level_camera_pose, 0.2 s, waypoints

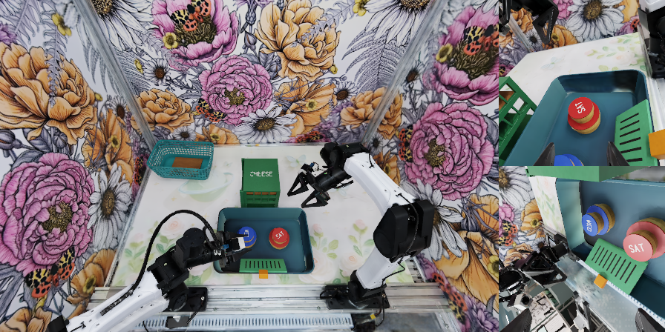R 156 650 393, -75 62 -22, 65 75 -11, 82. L -23 704 261, 91 28 32, 23 31 -92, 42. Camera 886, -1 77 64, 100 2 0
R539663348425562478565575489082 L494676315591528532523531408042

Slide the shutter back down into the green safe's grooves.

R539663348425563478566575489082 L495687308583542536515546413042
